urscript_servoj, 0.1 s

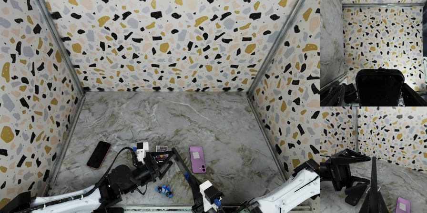R joints 117 58 42 -19 88 32, 58 -54 290, 89 46 0, 46 -88 8, 9. L joints -63 49 15 37 -3 -90, 147 18 256, 49 -87 7, -4 6 100, 81. Camera -138 62 889, 65 -1 -76, 0 -100 1
servoj([2.0451, 1.0203, 0.7261, -0.3373, 1.5420, 0.5611]) # right
rq_move(231) # right
servoj([-1.1063, 0.8530, 0.2692, 0.6443, -0.0531, -1.5703]) # left
rq_move(32) # left

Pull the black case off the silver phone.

rq_move(255) # right
servoj([-1.1035, 0.8548, 0.2865, 0.6441, -0.0494, -1.5713]) # left
